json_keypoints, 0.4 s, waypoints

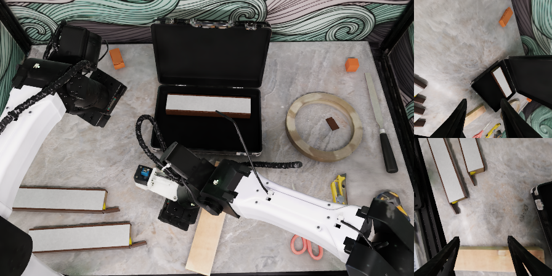R 206 86 107, 9 48 -87, 96 -28 -5, 77. L 404 217 203, 41 -12 -91, 75 -53 40, 54. Camera -1 7 840, 45 0 -89, 0 -100 0
{"right": {"points": [195.6, 28.1, 212.1, 159.8, 99.0, 109.8, 253.1, 72.0, 104.6]}, "left": {"points": [355.2, 230.4, 311.7, 431.4, 197.2, 217.7, 376.3, 235.8, 188.1]}}

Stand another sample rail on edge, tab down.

{"right": {"points": [169.5, 123.6, 207.3, 122.9, 192.3, 107.8, 220.5, 187.7, 107.0]}, "left": {"points": [349.5, 249.3, 321.4, 428.4, 219.0, 228.6, 365.6, 242.7, 197.0]}}
